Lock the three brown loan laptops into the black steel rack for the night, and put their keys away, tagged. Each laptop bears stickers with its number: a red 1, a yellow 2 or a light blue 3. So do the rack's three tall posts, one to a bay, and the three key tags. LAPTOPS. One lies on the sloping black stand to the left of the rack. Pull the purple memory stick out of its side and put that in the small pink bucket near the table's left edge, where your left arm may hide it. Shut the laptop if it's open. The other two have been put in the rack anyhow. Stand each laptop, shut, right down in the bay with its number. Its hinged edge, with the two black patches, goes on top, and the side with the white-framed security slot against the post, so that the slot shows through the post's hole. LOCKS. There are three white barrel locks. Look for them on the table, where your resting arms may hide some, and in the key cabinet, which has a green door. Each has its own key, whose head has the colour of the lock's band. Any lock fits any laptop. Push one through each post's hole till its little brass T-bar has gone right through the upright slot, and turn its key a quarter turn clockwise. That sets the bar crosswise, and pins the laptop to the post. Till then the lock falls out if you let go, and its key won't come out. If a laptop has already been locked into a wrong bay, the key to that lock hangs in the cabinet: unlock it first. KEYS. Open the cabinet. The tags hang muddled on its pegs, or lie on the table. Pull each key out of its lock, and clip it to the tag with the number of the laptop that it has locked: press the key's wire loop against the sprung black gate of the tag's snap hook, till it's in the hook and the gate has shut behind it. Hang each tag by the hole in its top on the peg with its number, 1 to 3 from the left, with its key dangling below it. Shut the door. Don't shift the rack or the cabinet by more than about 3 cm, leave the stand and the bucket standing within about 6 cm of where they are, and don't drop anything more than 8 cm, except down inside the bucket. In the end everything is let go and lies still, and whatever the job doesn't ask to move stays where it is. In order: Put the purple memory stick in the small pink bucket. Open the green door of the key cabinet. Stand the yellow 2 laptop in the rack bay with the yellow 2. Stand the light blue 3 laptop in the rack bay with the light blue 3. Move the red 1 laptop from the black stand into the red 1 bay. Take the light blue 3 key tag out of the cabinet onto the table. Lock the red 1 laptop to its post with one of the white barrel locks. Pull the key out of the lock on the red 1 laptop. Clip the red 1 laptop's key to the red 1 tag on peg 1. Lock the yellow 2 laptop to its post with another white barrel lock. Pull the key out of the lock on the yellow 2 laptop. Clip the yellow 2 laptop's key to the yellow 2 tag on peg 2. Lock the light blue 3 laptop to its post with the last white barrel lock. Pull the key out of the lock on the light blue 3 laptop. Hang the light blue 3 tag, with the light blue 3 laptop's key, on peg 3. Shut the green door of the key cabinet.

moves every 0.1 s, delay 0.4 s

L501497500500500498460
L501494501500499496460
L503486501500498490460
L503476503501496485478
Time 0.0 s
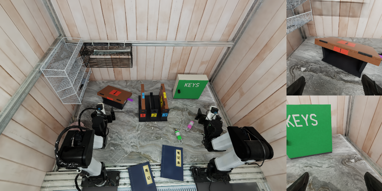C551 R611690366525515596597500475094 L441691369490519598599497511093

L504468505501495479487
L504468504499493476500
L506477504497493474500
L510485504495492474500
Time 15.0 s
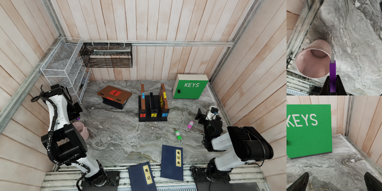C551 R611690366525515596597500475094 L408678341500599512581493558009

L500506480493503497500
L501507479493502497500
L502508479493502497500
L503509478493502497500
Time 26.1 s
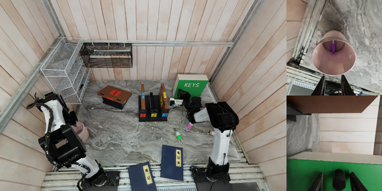C551 R571693409468508594497400508044 L403684331500600502585499553025

R500496500501500500494
R500497500501500500494
R500497500501500500494
R500497500501500500494
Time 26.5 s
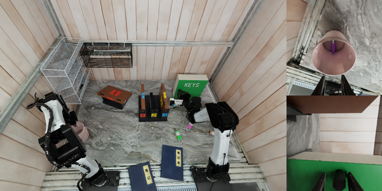C551 R571693409468508594498400508035 L403684331500600502585499553025

R500497500501500500494
R500497500501500500494
R500498500500500500494
R500499500500500500494
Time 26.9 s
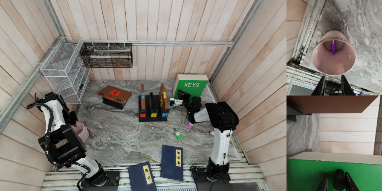C551 R571693409468508594498400508026 L403684331500600502585499553025

R500501499500500500494
R500501499499500500495
R500501499499500500495
R500501497499500500507
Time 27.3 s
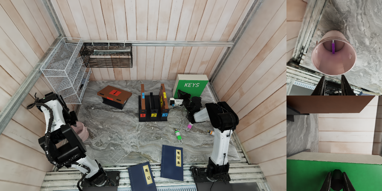C551 R571692410468507594498400506019 L403684331500600502585499553025

R501501495
R502501489
R502501484498500500500
R504502476
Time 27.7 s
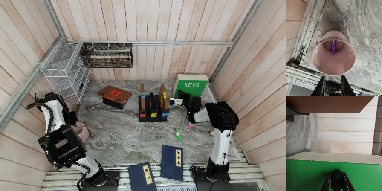C551 R571692410468507594498400506019 L403684331500600502585499553025

R506502473497500500500
R508502470497500499500
R510502470497500499500
R512502468497500499500
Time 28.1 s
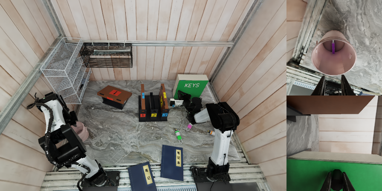C551 R571692406468508594497400507019 L403684331500600502585499553025

R513502467497499499500
R516502468497499499500
R517502469497499499500
R519502470497500499500
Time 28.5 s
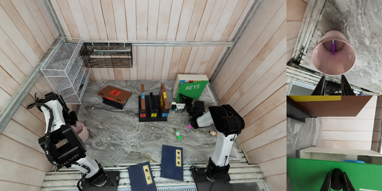C551 R573692398468511594496401510020 L403684331500600502585499553025

R522502470497500499500
R524502472497500500500
R524502475497500500500
R518502483
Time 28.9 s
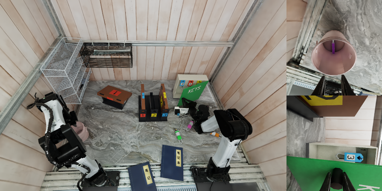C551 R577692388467514593495401513020 L403684331500600502585499553025

R518502486497502500507
R518502488498502500500
R519502487498503500500
R516502490498503500500
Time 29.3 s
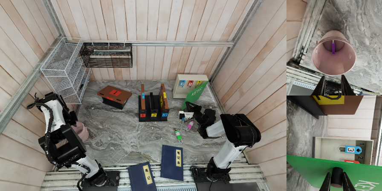C551 R583692381465516592494401515021 L403684331500600502585499553025

R515501492498503499500
R515502492498503500500
R515502492499503500500
R515501493499503500500
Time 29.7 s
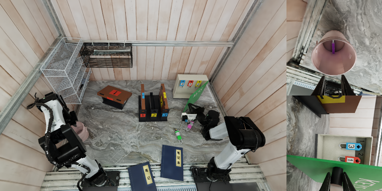C551 R586692378465517592494402516021 L403684331500600502585499553025

R515501493499503500500
R515501493499503500500
R514501494499504500500
R512501496499504500500
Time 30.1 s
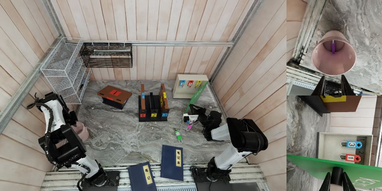C551 R588692376464518592493402517021 L403684331500600502585499553025

R510501497499504500515
R510501497500504500515
R508502497499503500510
R504505496
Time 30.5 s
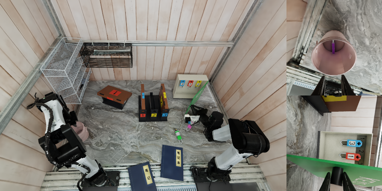C551 R589692375464519591493402518021 L403684331500600502585499553025

R502504497
R500503497
R500502499
hold
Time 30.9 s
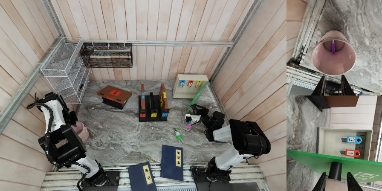C551 R592692375468519593493402518036 L403684331500600502585499553025

hold
hold
R501500497
R502499494
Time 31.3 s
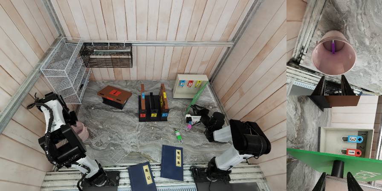C551 R592692375468520593493402519036 L403684331500600502585499553025

R504498487
R504497483
R502498484
R499499486500497500500
R497500488499496500500
R497501489499496500500
R498500490499496499500
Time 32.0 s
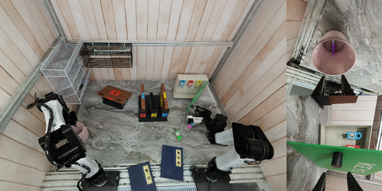C551 R595691371471519594494402518036 L403684331500600502585499553025

R497501492499496499500
R497502491499496499500
R496503490499496499500
R496503491499497499500
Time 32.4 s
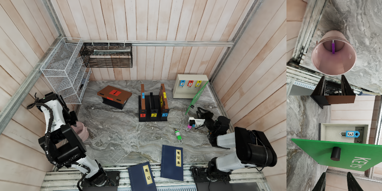C551 R596690368471519594495402518036 L403684331500600502585499553025

R495503494499497499500
R495502497500497499500
R496503499499497499500
R496503499499497499500
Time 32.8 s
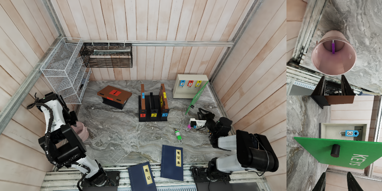C551 R597689365470519594495402518036 L403684331500600502585499553025

R496503499500497499500
R496502499500497499500
R497501499
R498501500
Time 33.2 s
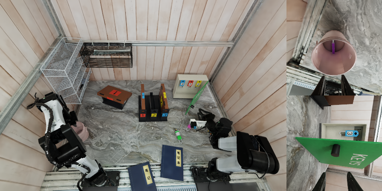C551 R597690365470519593495402519036 L403684331500600502585499553025

R500502500
hold
hold
hold
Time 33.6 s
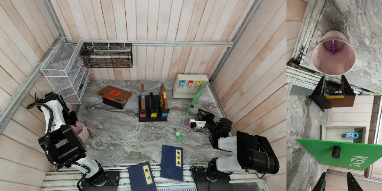C551 R596690364468519593494402518036 L403684331500600502585499553025

hold
hold
R500490501500503501464
R500482501500505502464
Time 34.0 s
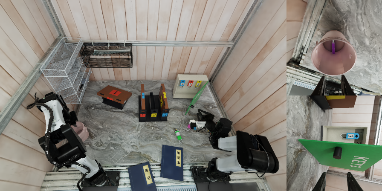C551 R596690364468520593494402519036 L403684331500600502585499553025

R500462502499513505486
R501448504497519509500
R503442505495524512500
R510448505491527514500
R513459504486530516500
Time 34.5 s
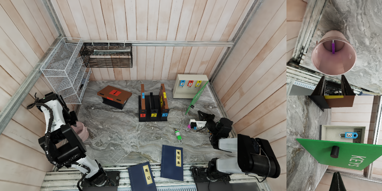C551 R595685364470518594494402517000 L403684331500600502585499553025

R515462502485532516500
R511468503486533515500
R509474503488534515500
R505490507490535514500
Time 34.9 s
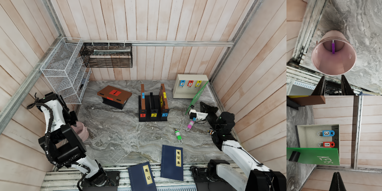C551 R592661366483512598507401513000 L403684331500600502585499553025

R502501510491536514500
R501504510493536513500
R502498509496535512500
R501490508500535513500
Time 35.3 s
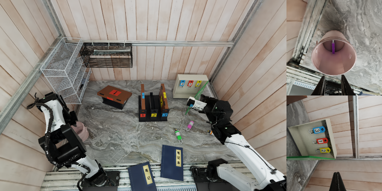C551 R587650369503522598523405520000 L403684331500600502585499553025

R498489508501535513500
R495492507500535512500
R495496506499535511500
R500507500499534510500
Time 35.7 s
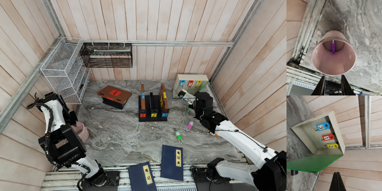C551 R582654375526533591538410522000 L403684331500600502585499553025

R505516495498534509500
R511527488497532508500
R512531486498531507500
R513534484498530506500
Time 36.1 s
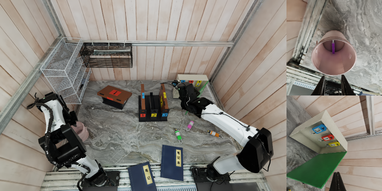C551 R574653382544540580555417512000 L403684331500600502585499553025

R511534485498530505500
R513533487499528505500
R516533488499526505500
R524528489499520503500
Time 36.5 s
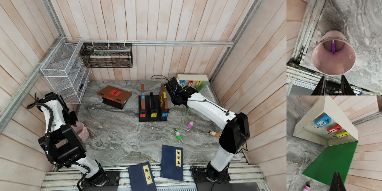C551 R574665382559551562566424500000 L403684331500600502585499553025

R531522492499515502500
R534511487500509500500
R532506482500504498500
R529495476
